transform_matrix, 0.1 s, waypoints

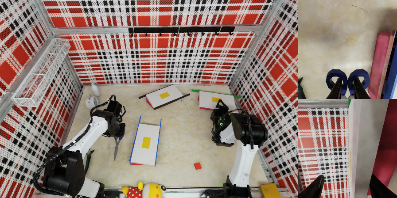R 484 -372 94, 98 -21 -4, -3 2 -100, 71. L 291 226 109, 21 -7 -98, -11 -99 4, 17. Camera -112 57 890, 63 0 -77, -1 -100 -1
right matrix: -0.215 -0.035 0.976 0.484 -0.977 0.022 -0.214 -0.372 -0.014 -0.999 -0.038 0.094; gripper: 0.071
left matrix: 0.972 -0.107 0.209 0.291 -0.095 -0.993 -0.066 0.226 0.215 0.044 -0.976 0.109; gripper: 0.017

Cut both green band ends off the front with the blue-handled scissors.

right matrix: -0.211 -0.061 0.976 0.488 -0.977 0.016 -0.211 -0.373 -0.003 -0.998 -0.063 0.082; gripper: 0.052
left matrix: 0.865 -0.199 0.460 0.326 -0.120 -0.974 -0.195 0.181 0.487 0.113 -0.866 0.175; gripper: 0.000
